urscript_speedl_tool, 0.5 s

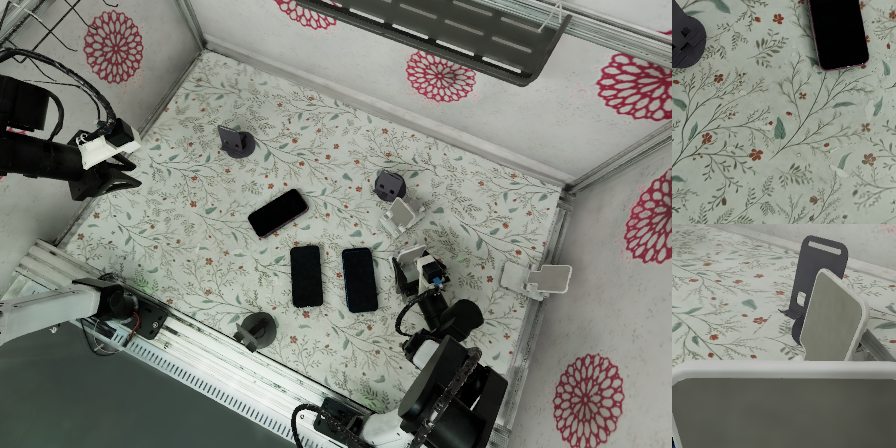R 169 779 165, -33 18 93, 94 0 34, 65. L -382 580 280, 46 86 21, 39 2 -92, 31. Camera 853, 0 95 30, 100 0 0

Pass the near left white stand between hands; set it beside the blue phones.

speedl(in_tool([-0.002, 0.000, 0.001, 0.00, 0.00, 0.00]), a=5) # right
rq_move(1) # right
speedl(in_tool([0.000, 0.000, 0.000, 0.00, 0.00, 0.00]), a=5) # left
rq_move(167) # left
